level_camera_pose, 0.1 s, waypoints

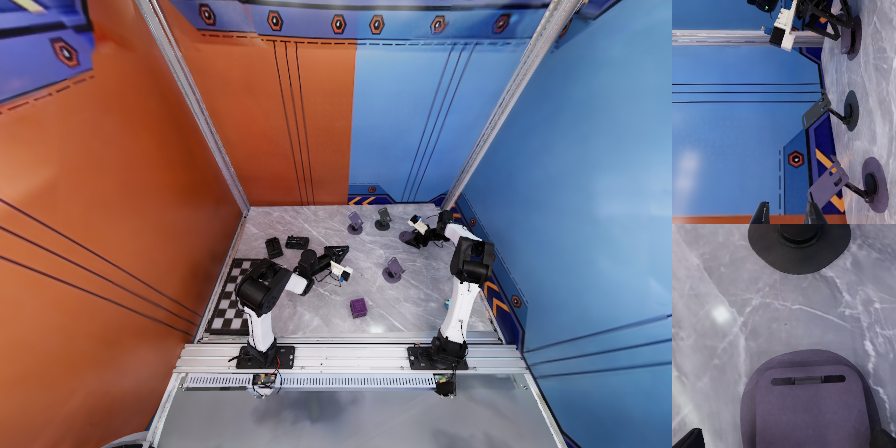R 382 852 630, -57 71 41, 61 3 79, 82. L 42 738 482, 83 2 56, -1 100 -1, 18. Camera 885, 0 76 64, 100 0 0
R595713407443571541561503579082 L511685370583502556499600499018

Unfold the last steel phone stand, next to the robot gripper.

R597716410447573543565502576082 L511684370582501557499600499018
